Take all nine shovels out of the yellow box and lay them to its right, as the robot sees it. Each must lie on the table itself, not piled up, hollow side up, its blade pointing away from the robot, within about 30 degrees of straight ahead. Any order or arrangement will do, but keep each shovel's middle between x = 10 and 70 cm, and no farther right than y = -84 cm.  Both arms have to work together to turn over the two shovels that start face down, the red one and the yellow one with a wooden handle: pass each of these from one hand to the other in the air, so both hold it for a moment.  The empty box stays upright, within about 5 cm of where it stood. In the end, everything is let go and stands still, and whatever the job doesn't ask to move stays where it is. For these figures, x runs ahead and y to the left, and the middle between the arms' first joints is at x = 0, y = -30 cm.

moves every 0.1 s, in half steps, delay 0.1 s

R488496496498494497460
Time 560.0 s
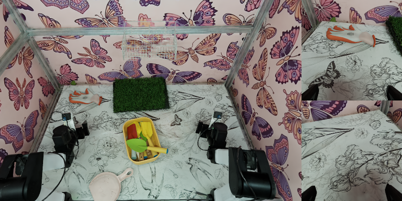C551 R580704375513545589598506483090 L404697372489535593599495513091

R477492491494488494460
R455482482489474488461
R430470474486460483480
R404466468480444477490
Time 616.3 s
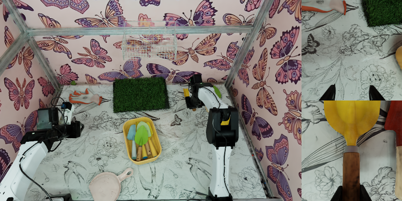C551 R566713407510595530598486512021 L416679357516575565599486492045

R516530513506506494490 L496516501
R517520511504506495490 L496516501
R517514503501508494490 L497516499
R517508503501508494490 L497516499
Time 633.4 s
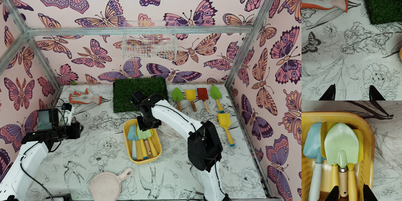C551 R500697362498598517596497529032 L415681356515576564599486493045

hold
R491518494
R483532489
R476558485501498502500
R468572485
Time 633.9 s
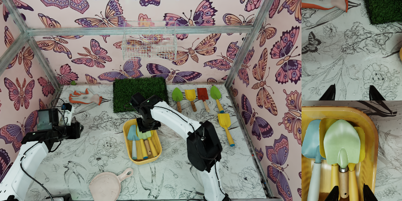C551 R500700361498599517595497530032 L415681356515576564599486493045

R475572495
R478562507506500506500
R484556515506502506500
R490558514
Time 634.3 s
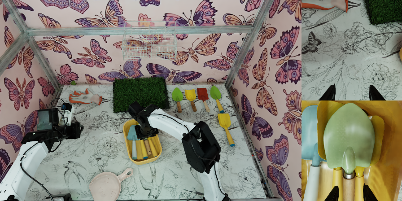C551 R497709358497599517595497531032 L415681356515576564599486493045

R491554511
R494554509
R494544506
R498536504
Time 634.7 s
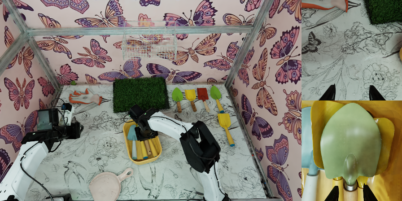C551 R496714359495598519595499530032 L415681356515576564599486493045

R498530504
R501528502
R502528499497500495500
R502528499497500495500
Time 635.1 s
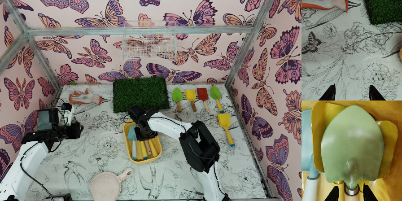C551 R496715359495598520595499530032 L415681356515576564599486493045

R503524498497500495500
R502516499
R500506500
R502506499
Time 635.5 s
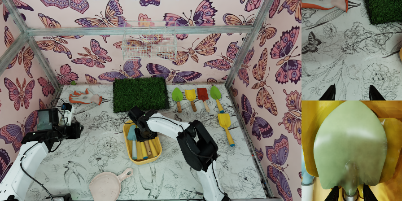C551 R496717359496598519595498530032 L415681356515576564599486493045

R502506499
R502506499
R501506497
R502504499
R501504497
R501504497
R502504499
R502504499
R501504497497500499468
R501504497497500499468
R502500499498500501487
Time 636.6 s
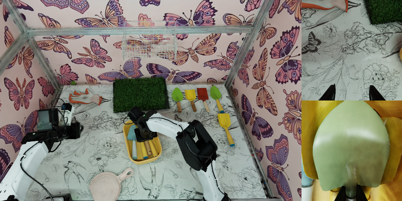C551 R496718359497598519595497530014 L415681356515576564599486493045

R502500499498500501486
R501498497498500501486
R502498499
R502482499
R502466499
R500430500
R498396501
R497366502
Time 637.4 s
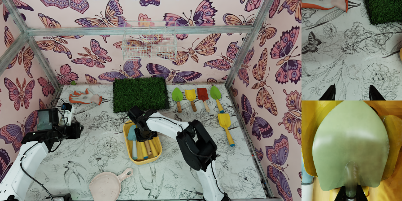C551 R496716359498598517595496530014 L415681356515576564599486493045

R498354501505500504490
R518362498
R538372496
R584396500498504501490
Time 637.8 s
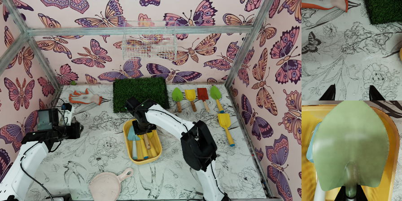C551 R495702360499598517595496530014 L415681356515576564599486493045

R621408509496508501490
R653428521496512501490
R667450516496512501490
R664468509493508500490
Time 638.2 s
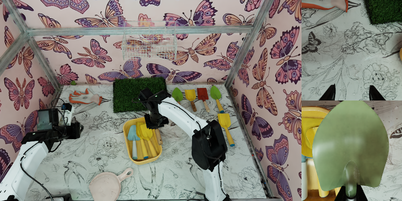C551 R514696363503599513597494523014 L415681356515576564599486493045

R655472510494504502490
R653472516497502502490
R653472516497502502490
R653472516498502501490
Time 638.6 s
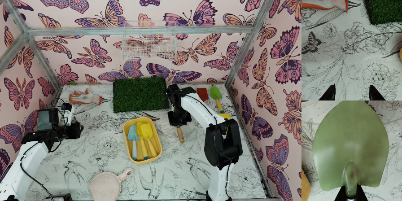C551 R542699366508600504599492514014 L415681356515576564599486493045

R651474515498502501490
R648482513496502501490
R646490514493502497490
R631504516493500497490
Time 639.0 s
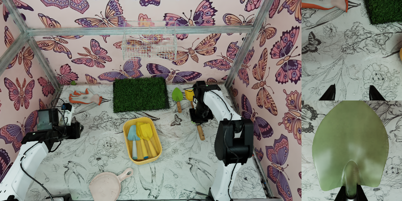C551 R568700369509600499599491507014 L415681356515576564599486493045

R620512519495498496490
R585526513
R559536516504494499490
R530540513509494499490
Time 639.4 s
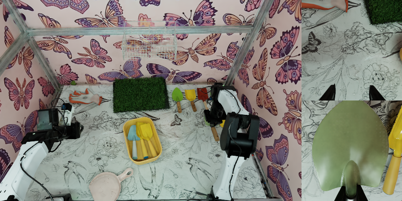C551 R586708370510599492599490504014 L415681356515576564599486493045

R513544513509494499490
R508536512509496499490
R507528517510496501490
R508514519512498499490
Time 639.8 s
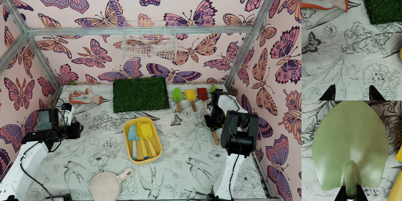C551 R588718369511599491599490506014 L415681356515576564599486493045

R507508517510498501490
R507496514510498501490
R506494508507498500490
R504494507506498501490
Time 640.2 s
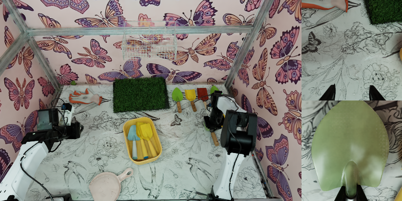C551 R588721370511599492599490506014 L415681356515576564599486493045

R504494507506500501490
R504494507506500501490
R503494505
R502494506
R502494506
R502494506
R502494506
R502494506
R502494506
R502494506
R502494506506498501518
R502494506506498501518
R502492506506500501515
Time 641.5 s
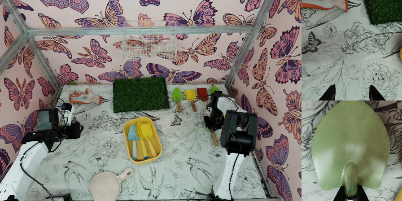C551 R589721371511599493599489507023 L415681356515576564599486493045

R501492502
R500492500
R502492499
R502474499
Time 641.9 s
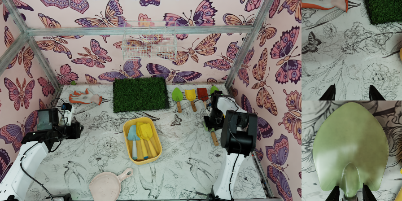C551 R589721371511599494599489507030 L415681356515576564599486493045

R502456499
R497418502
R491382501
R455362497506496498500
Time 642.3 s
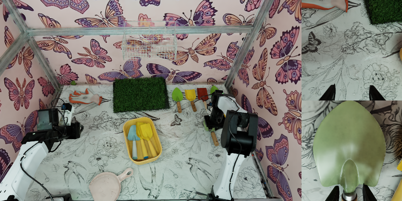C551 R589718371511599494599489507031 L415681356515576564599486493045

R416362482507490496500
R369392465506484494500
R338420459506480494500
R333442455507482493500
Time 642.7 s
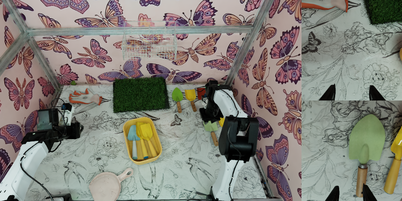C551 R575701372512599501598488514031 L415681356515576564599486493045

R339456453506486491500
R344462457509490489500
R346462460511492488500
R351464464514492488500
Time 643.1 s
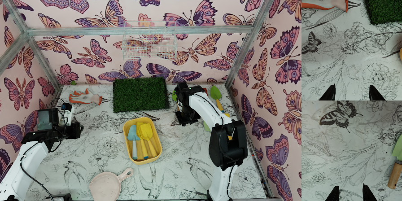C551 R546697366514599506594484529031 L415681356515576564599486493045

R356466471517492489500
R373486479512496489500
R389506480509500489500
R414514483505504489500
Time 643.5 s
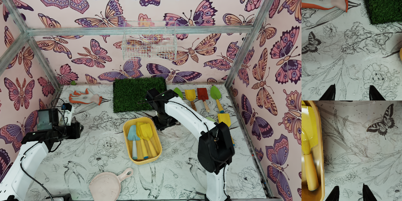C551 R520693361516598515590480538031 L415681356515576564599486493045

R431510486506504491500
R451502492507504493500
R466498496507504493500
R483494497506504494500
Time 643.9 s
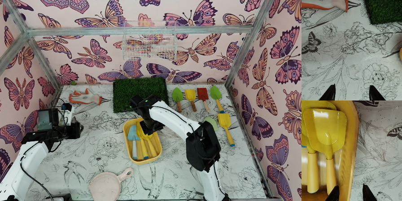C551 R508697358517597516589477539031 L415681356515576564599486493045

R493492500504504495500
R498490501504504495500
R498490501504502495500
R498490501504502495500
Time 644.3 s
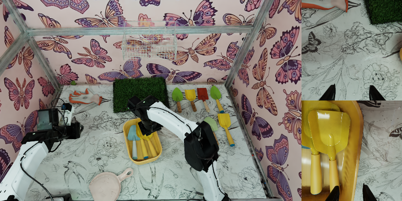C551 R507697358518597517590477538031 L415681356515576564599486493045

R498490501504502495500
R497492499
R499498498
hold
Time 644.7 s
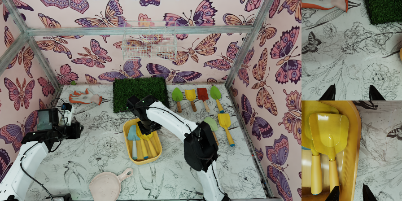C551 R507696359519596518590475537031 L415681356515576564599486493045

hold
hold
hold
hold
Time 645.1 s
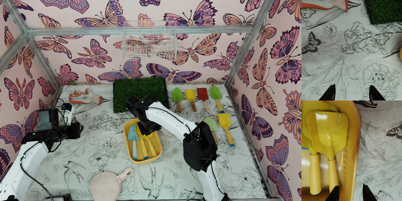C551 R507696358521596518589474536031 L415681356515576564599486493045

R489510495496500505500
R478524493495498511500
R465552487489498517500
R453578480487496523500
R461590481486496519500
R467588486491498516500
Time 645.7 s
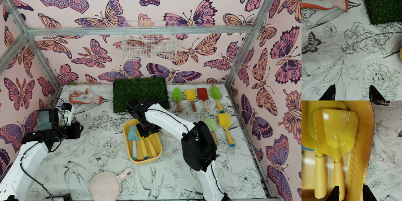C551 R504703357516598515590480538031 L415681356515576564599486493045

R474572493496498512500
R482560495499498510500
R488552493499498510500
R493550490498498508500
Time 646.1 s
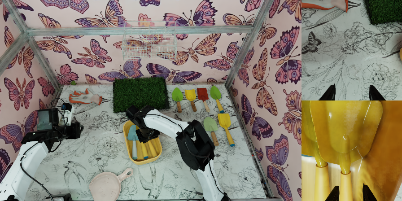C551 R502713355513598512591483539031 L415681356515576564599486493045

R495544489498498508500
R496536491500498507500
R493524493500498507500
R492514496500498507500
